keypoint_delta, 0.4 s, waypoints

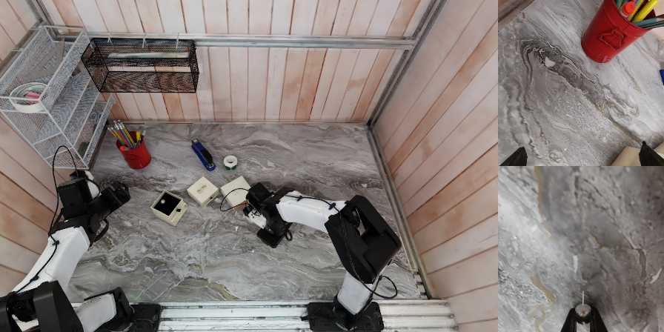R 89 870 319, 2 100 -1, 63 0 78, 12. L -411 762 415, -7 66 74, 82 -39 42, 90. Camera 887, 1 82 57, 100 -1 0

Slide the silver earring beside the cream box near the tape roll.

R505481494495499518486499506 L500500500504499502497502498
